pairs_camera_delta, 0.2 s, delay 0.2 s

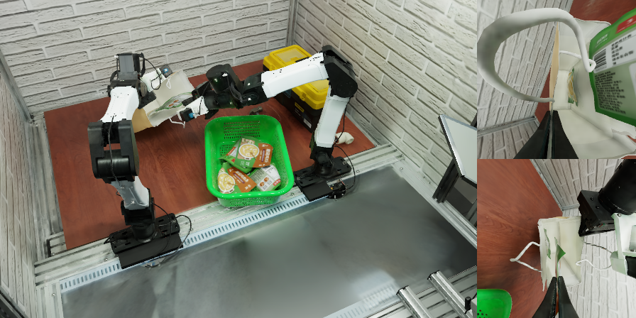R -163 -178 1274, -83 0 56, -30 -85 -44, 1. L -306 -223 1299, -5 -17 98, 54 82 17, 2. Camera 1025, 0 -70 -71

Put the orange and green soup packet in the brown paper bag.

R: position x=-55 y=-13 z=+44 rotation rx=+0.2 ry=-2.5 rz=+1.6 grip=-1 | L: position x=+0 y=+0 z=+0 grip=-2
